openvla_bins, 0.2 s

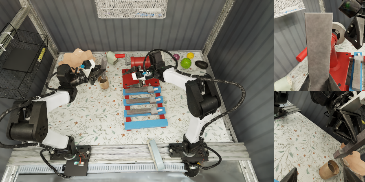R -52 -57 809, -96 27 5, -27 -96 -1, 61. L -183 -119 817, 82 -46 34, 54 82 -20, 24. Camera 863, -1 -54 -84

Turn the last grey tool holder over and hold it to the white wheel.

123 125 130 128 128 128 162 133 140 121 142 136 140 0
